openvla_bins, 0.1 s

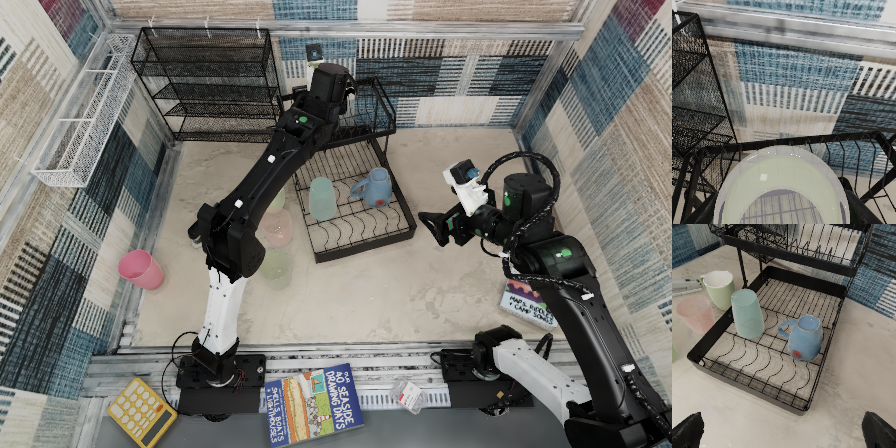R 210 -40 740, -54 -34 77, 77 -57 29, 93. L -41 -312 861, -11 -63 77, 99 -16 1, 69. Camera 920, -2 -51 -86

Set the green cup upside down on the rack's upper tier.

129 128 128 127 129 128 255 128 128 130 127 127 128 78
